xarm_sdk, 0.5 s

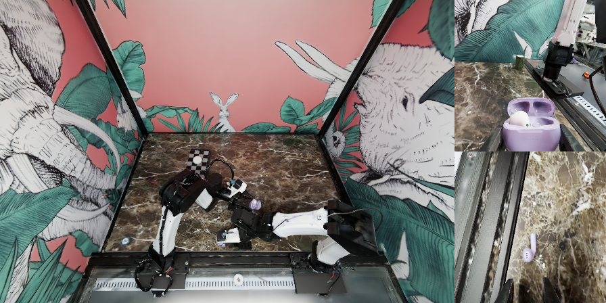R 73 38 35, -11 55 -83, 99 16 -2, 25. L 208 -51 115, -39 -92 -1, -91 38 18, 49. Camera -121 62 880, 63 -1 -77, -1 -100 1
right.set_servo_cartesian([72.7, 38.0, 35.3, -178.7, -34.2, 98.6])
right.set_gripper_position(229)
left.set_servo_cartesian([208.1, -50.5, 115.1, 92.7, -79.8, -25.4])
left.set_gripper_position(448)

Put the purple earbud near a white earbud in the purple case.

right.set_servo_cartesian([73.2, 49.1, 43.6, -179.8, -36.6, 100.3])
right.set_gripper_position(239)
left.set_servo_cartesian([209.3, -49.8, 114.0, 92.7, -79.8, -25.2])
left.set_gripper_position(67)
